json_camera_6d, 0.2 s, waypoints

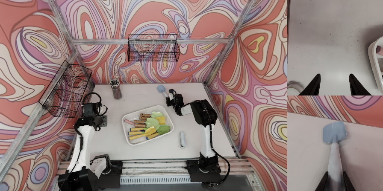R 220 20 1093, -30 -39 87, 94 -27 20, 24. L -276 170 800, -4 18 98, 100 -5 5, 50. Camera 892, -1 -63 -78
{"right": {"position": [0.220, 0.020, 1.093], "rotation": [-0.159, -0.882, -0.445, 0.940, -0.273, 0.205], "gripper": 0.024}, "left": {"position": [-0.276, 0.170, 0.800], "rotation": [-0.063, -0.982, 0.177, 0.997, -0.055, 0.051], "gripper": 0.050}}

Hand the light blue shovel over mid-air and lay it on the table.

{"right": {"position": [0.222, 0.020, 1.098], "rotation": [-0.159, -0.885, -0.438, 0.941, -0.270, 0.205], "gripper": 0.000}, "left": {"position": [-0.274, 0.167, 0.806], "rotation": [-0.051, -0.983, 0.174, 0.999, -0.048, 0.024], "gripper": 0.050}}
